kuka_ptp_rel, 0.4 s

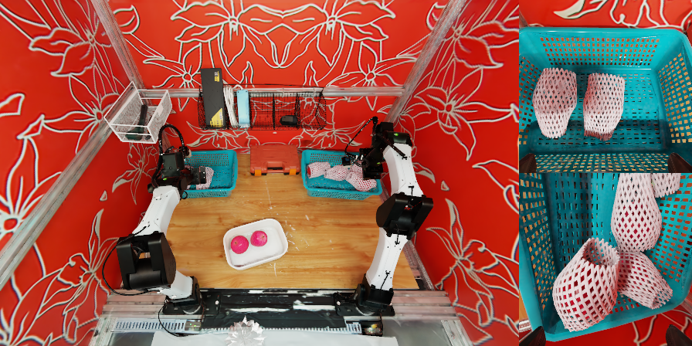R joints -9 123 132 -80 -1 -97, 471 -381 195, 32 -4 -95, 95 -4 32, 86. L joints 7 87 70 -25 4 3, 438 348 203, 76 3 -65, 5 -100 2, 97. Camera -126 57 875, 64 1 -77, 1 -100 -1

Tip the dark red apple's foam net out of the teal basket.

R: PTP_REL {A1 -0.04, A2 0.16, A3 0.24, A4 -0.29, A5 -0.16, A6 -0.08}
R: GRIP(85.3)
L: GRIP(97.4)
